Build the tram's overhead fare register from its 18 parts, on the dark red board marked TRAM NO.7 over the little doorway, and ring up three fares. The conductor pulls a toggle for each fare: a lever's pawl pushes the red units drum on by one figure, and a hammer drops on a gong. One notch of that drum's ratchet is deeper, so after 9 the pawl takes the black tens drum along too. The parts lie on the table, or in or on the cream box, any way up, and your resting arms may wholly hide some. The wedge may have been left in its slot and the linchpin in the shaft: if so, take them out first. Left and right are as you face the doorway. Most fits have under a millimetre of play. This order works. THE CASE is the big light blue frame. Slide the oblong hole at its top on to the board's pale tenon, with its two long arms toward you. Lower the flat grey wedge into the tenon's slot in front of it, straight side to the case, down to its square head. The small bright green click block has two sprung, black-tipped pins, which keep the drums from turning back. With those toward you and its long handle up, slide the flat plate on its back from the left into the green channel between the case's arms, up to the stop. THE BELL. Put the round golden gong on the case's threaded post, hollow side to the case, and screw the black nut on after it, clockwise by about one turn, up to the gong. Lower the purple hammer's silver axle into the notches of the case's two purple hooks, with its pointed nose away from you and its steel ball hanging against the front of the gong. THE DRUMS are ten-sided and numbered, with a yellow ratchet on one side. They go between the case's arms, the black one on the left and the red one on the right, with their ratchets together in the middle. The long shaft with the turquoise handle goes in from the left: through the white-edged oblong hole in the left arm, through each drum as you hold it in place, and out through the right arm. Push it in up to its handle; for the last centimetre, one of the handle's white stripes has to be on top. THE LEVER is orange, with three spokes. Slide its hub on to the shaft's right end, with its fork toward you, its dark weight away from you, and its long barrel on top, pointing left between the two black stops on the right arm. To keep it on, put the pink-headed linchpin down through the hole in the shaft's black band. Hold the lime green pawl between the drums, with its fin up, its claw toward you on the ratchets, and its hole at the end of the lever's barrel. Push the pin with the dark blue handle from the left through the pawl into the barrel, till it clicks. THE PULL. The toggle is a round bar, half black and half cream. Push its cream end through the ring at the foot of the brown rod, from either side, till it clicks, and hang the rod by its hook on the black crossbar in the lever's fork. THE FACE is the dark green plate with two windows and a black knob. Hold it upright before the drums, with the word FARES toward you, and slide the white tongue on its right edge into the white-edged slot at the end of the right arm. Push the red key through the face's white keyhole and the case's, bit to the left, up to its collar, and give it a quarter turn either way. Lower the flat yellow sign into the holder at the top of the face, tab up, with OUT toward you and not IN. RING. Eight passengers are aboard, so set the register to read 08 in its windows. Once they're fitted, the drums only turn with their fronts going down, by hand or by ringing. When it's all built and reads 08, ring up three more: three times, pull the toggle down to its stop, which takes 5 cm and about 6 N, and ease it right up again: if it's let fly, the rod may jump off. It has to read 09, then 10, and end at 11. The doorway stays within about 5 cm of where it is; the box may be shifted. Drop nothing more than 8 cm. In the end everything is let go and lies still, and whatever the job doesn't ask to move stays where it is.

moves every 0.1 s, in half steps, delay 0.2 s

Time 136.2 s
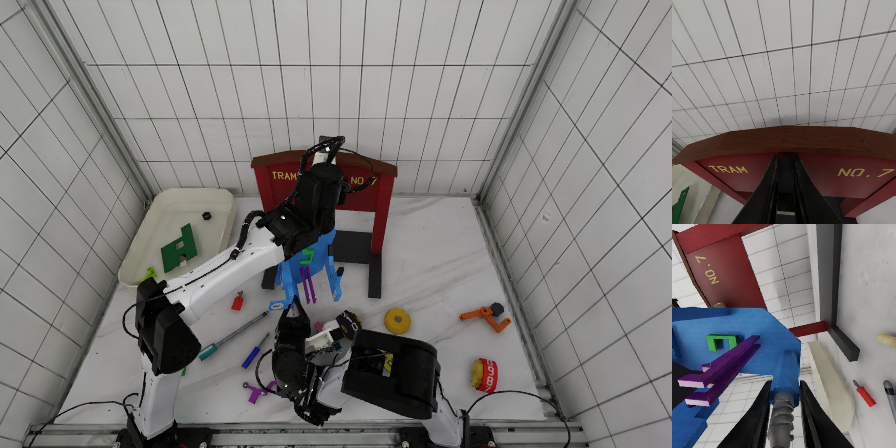C550 R474684349493498600475597500027 L491629404499515599599510499014

R625476558502534546490 L500496500
R624456562504534551490 L500496500
R628436571511534559490
R619434564512536561490
R626418570514538568490 L499506496
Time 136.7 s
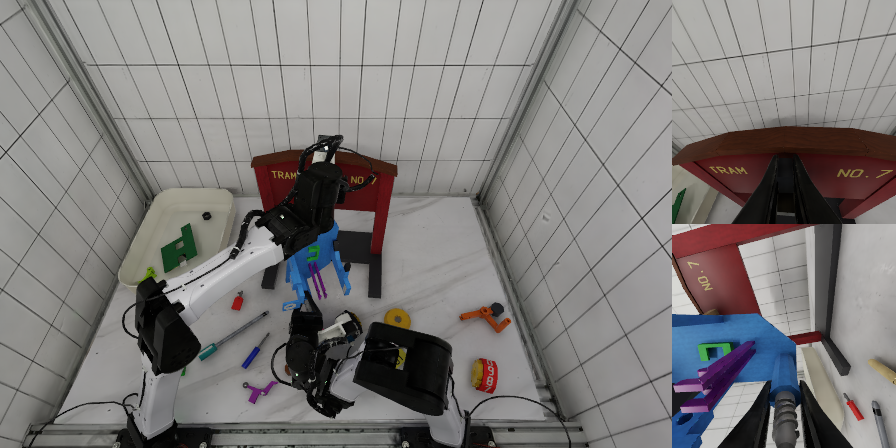C550 R481687354492502600482598497026 L491629405501514599600508498013

R615420555516536569490 L498516493496496507490
R630404571520534570490 L498526493493496510490
R618400560523534575490 L498528493493496510490
R611398550525534575490 L498528493493496510490
R612388554529530576490 L500552494485494517490
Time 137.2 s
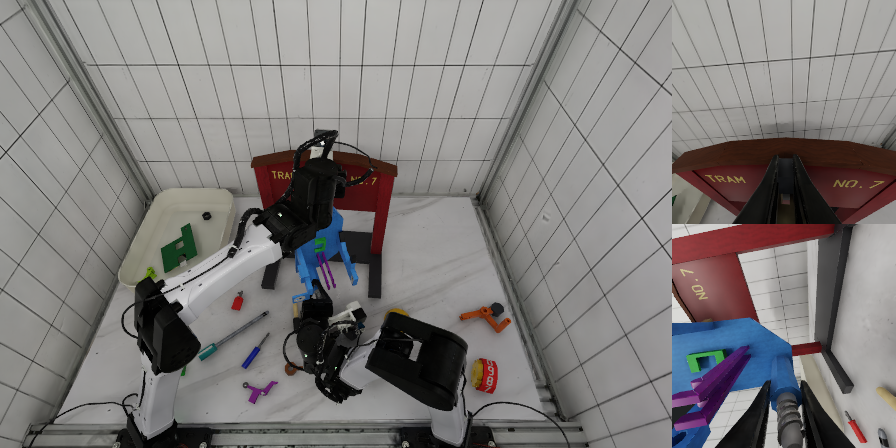C550 R486687361492504600485599495028 L491625405502511599600504497013

R599430561521518560490 L508622502466494534490
R585520567500504516473 L514640510463494535490
R542624566474490474473 L501594502473494524490
R496666551459482460473 L490560497479496517490
R472678534453480460490 L492560498479496517490
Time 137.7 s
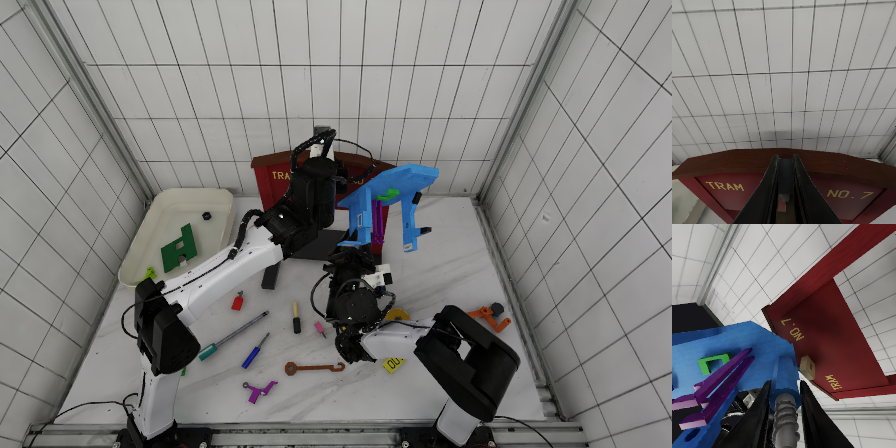C550 R511647374518473595441574533027 L492620404502504600600501498013

R463684523448482463490 L494560498480498519490
R465688521448484465490 L494558498480498519490
R467688520448486465490 L494558498480498521490
R469690521446488464490 L496558499480498521490
R471682521448490465490 L496558499480498521490
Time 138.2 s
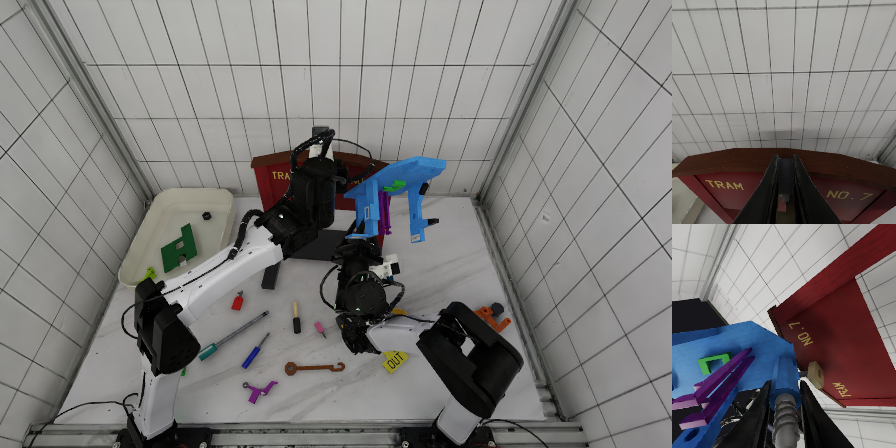C550 R513645377515469594442574534027 L492620404501504600600499499013

R478660519453492468490 L496558499480500521490
R479646517456492465490 L497558497479500523490
R479624517460492464490 L497558497479500523490
R481598516467494468490 L497558497479500523490
R481584509471494471490 L497558497479500523490
